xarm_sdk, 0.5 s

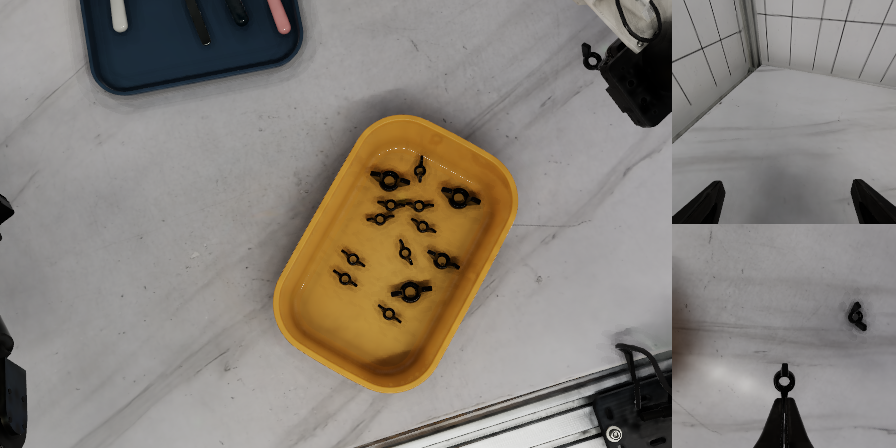R 320 -298 92, 30 13 -95, 44 -90 1, 3. L 395 349 99, 89 33 -32, 35 -94 3, 92. Camera 156 8 772, 14 -3 -99, -29 -96 -1
right.set_servo_cartesian([319.7, -297.9, 92.4, 179.2, -18.9, 26.3])
right.set_gripper_position(31)
left.set_servo_cartesian([395.0, 348.6, 99.3, 175.0, -71.1, 25.4])
left.set_gripper_position(850)

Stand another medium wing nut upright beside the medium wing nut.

right.set_servo_cartesian([349.5, -356.5, 32.7, 179.6, -19.8, 25.8])
right.set_gripper_position(0)
left.set_servo_cartesian([395.1, 348.7, 99.5, 174.9, -71.1, 25.5])
